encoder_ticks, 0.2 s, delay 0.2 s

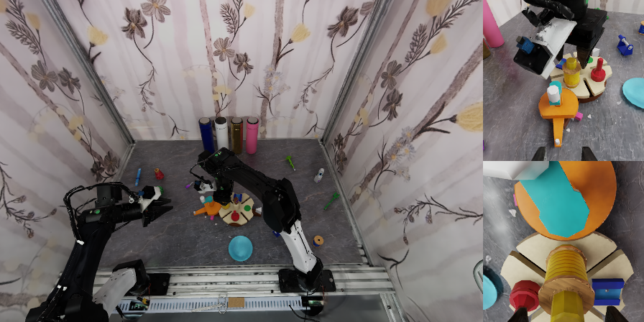R joints 46 124 118 -84 1 -36, 288 -2 126, -1 -2 -100, 99 -13 0, 53. L joints 13 53 42 -48 65 60, 214 196 211, 40 -83 -39, -91 -40 -7, 25. Camera -141 -59 877, 64 -1 -77, -2 -100 0
2571,3464,3391,1091,2055,1633,53,2196,2645,2526,1499,2784,2727,25

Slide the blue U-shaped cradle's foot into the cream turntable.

2580,3438,3453,1001,2081,1815,54,2196,2645,2526,1499,2784,2727,26
